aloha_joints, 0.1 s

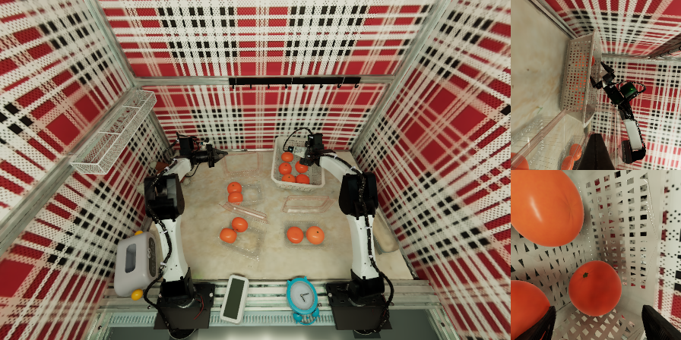R joints 8 140 117 -19 8 -69, 645 -232 95, 74 -3 -67, 65 -26 72, 80. L joints 6 135 106 -6 72 -58, 564 203 176, 34 -92 -19, 9 -16 98, 0. Camera -51 54 796, 64 0 -77, -1 -100 0
[0.098, 2.353, 1.842, -0.102, 1.250, -1.006, 0.00, 0.137, 2.439, 2.035, -0.335, 0.133, -1.212, 0.85]

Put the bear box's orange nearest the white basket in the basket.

[0.098, 2.353, 1.842, -0.102, 1.250, -1.006, 0.00, 0.137, 2.466, 2.042, -0.381, 0.101, -1.218, 0.86]
